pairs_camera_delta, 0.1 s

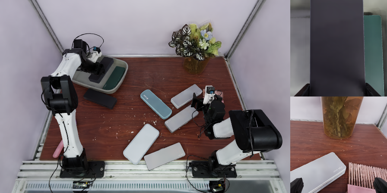R 320 -8 883, 5 -68 73, 100 -1 -8, 94. L -279 -153 972, 25 14 96, 93 25 -28, 68. Camera 846, 0 -53 -85

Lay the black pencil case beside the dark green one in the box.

R: position x=+0 y=+0 z=+0 | L: position x=-5 y=-8 z=+2 rotation rx=+1.0 ry=+0.3 rz=-1.3 grip=-18
